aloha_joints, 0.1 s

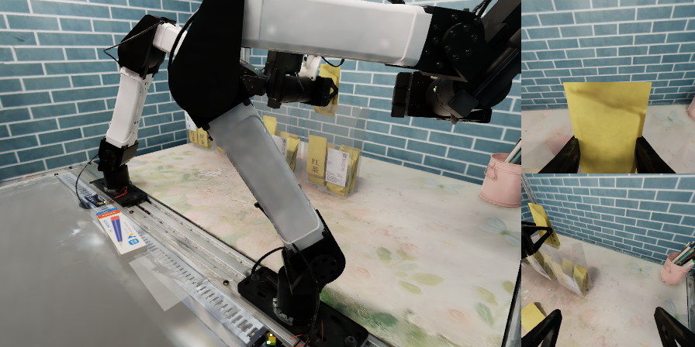R joints -40 60 54 -33 -65 -35, 288 -349 288, 83 48 -27, 49 -87 -2, 90. L joints -57 114 87 17 -56 -6, 407 -73 273, 100 -2 -10, -2 -100 -4, 51. Camera -292 -502 377, 67 63 -39, 68 -73 0
[-0.990, 1.994, 1.526, 0.288, -0.972, -0.109, 0.55, -0.706, 1.045, 0.939, -0.575, -1.136, -0.619, 0.98]

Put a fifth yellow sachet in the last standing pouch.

[-0.982, 2.005, 1.522, 0.318, -0.982, -0.116, 0.42, -0.706, 1.045, 0.939, -0.575, -1.136, -0.619, 0.98]
